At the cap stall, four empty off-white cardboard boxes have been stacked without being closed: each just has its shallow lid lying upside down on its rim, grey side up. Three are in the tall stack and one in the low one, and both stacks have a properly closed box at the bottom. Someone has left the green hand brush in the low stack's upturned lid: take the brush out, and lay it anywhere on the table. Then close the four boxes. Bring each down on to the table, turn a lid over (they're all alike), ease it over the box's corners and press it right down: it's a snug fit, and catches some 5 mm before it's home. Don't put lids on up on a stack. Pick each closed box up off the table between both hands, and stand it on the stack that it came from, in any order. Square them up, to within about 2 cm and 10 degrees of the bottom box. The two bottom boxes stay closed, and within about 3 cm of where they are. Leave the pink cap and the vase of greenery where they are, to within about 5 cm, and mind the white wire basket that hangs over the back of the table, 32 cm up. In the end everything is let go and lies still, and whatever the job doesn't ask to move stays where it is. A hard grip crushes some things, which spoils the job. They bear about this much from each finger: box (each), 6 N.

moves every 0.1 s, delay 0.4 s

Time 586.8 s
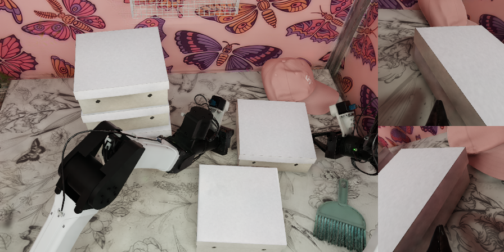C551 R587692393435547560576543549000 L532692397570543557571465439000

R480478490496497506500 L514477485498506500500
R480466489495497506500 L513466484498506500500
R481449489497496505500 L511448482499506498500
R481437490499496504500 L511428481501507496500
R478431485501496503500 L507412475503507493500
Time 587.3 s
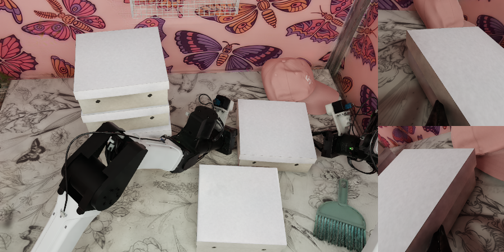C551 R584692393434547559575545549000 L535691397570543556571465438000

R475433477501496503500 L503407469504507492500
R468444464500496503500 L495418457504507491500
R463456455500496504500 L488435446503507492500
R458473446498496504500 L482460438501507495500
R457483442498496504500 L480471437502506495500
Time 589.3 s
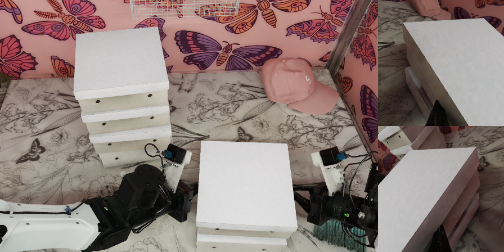C551 R554669338432546557573544552000 L506672342572544554569464437000

R499509493499499499500 L496506491499503501500
R502504490498498500500 L490505491498503503500
R505500488497498500500 L484505490497503504500
R512489488497499501514 L476495491497503504514
R518477491499499500506 L471485493498503504506
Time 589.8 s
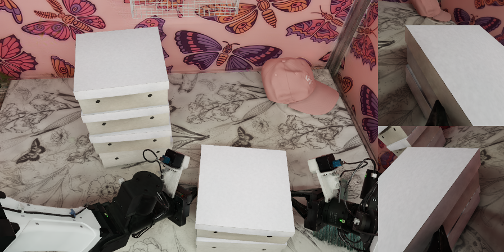C551 R554673337432547557573544552000 L505674342572542555569464437000

R523472494496502499511 L467476497500501504511
R523473493491505499506 L467477496501501506506
R520474492486508497524 L469480497502500508524
R519476492482511495519 L472479499503499508519
R518478491479513493528 L475475499504498508528
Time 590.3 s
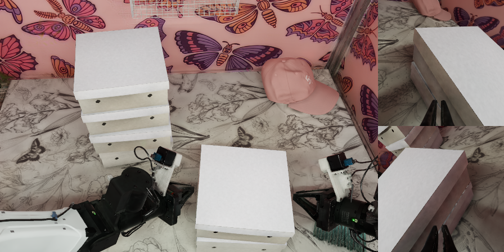C551 R562668336434549556575545548008 L499668341573542554568463437008

R519479491478516493519 L476473499504498508519
R520480491477518493528 L476472500504498508528
R521480492478519493519 L475473501504497508519
R521479493480519492527 L474472501505496508527
R521478494483519492518 L475471501505496507518
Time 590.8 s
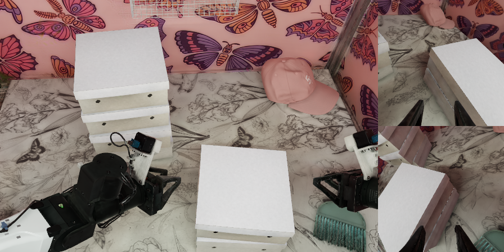C551 R570656338443559557582545536045 L490658341570543557571468438045

R517480495488516492517 L479473501505496505516
R514483497492513493508 L483476501505497503508
R508492496494509496500 L488487498503499503500
R505498495495506497500 L491494498502499503500
R503502495496505498500 L493497498
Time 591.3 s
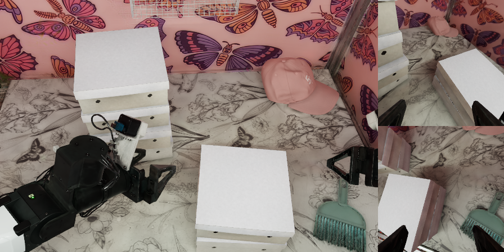C551 R579642339462574555592539511089 L483643343565542564576475440089

R502502495497503498500 L494496498
R502501497498503498500 L495495498
R502500497498503498500 L495494498
R501500498499502498500 L496494498
R501499498 L497495499
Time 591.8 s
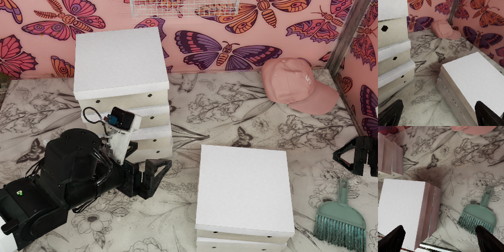C551 R580640339467577554593537504092 L481641343563543565577477440093

R501498499 L499498500
R500498499
hold
hold
hold
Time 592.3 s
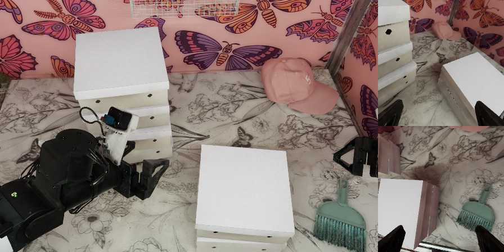C551 R581640339469579553593536502092 L480639343563542566577479440093

hold
hold
hold
hold
hold
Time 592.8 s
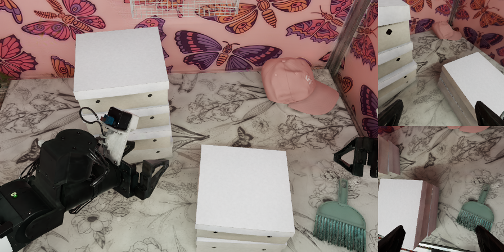C551 R581640338470579554594535501092 L480639343563542566577479440093

hold
hold
hold
hold
hold
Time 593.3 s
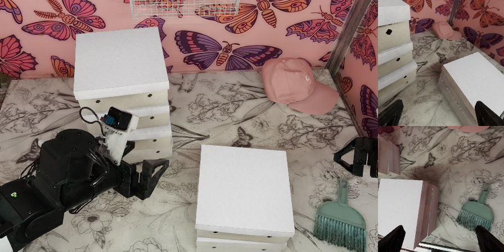C551 R581640338470579554594535501092 L480639343563542566577479440093

hold
hold
hold
hold
hold
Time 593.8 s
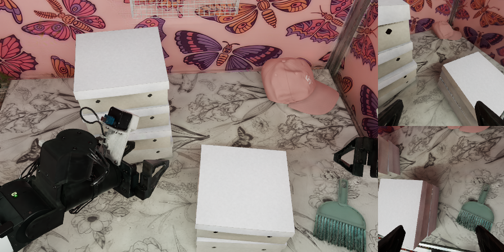C551 R581640338470579554594535501092 L480640343562542566577479440093

done
